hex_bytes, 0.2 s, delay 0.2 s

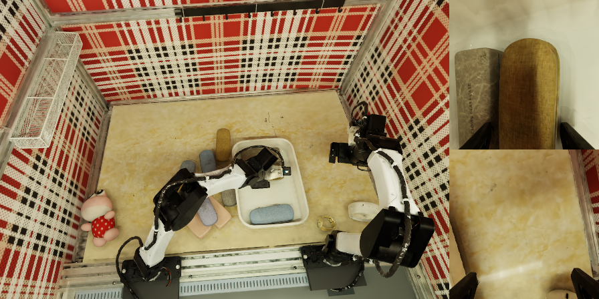R 406 809 441, 6 92 39, 99 0 -15, 92. L 132 929 440, 34 84 42, 5 43 -90, 68. Camera 977, -2 86 51, 100 2 0

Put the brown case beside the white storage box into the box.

80080080080080080000080F8027DB8097FB80045A
